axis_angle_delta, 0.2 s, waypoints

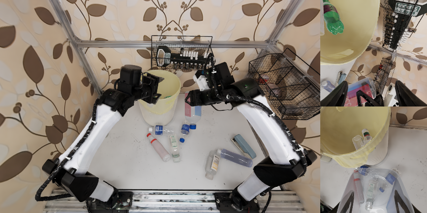R 361 -83 340, 52 39 -76, 32 -91 -25, 59. L 394 68 389, 66 -62 -42, 41 -17 90, 72. Camera -57 63 802, 63 1 -77, 1 -100 0

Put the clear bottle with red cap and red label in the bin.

right position: 2.9 2.7 5.9; rotation: 0.22 -0.92 0.33 16.2; gripper: 3.3
left position: -5.0 -0.1 -7.7; rotation: 0.69 0.69 -0.19 18.6
